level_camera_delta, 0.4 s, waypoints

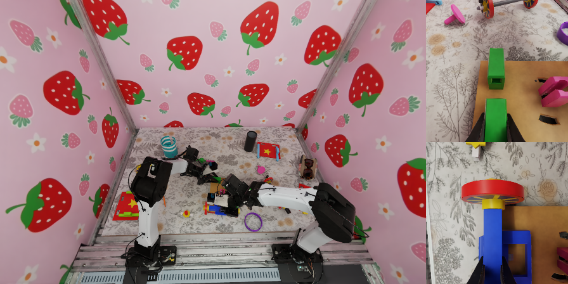R 52 810 307, -48 87 5, 9 0 100, 16. L 26 817 467, 85 51 -8, -9 0 -100, 20. Camera 863, 1 74 67, 100 -1 0

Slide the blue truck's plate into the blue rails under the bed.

R501493531512508500484 L505506477490505498493
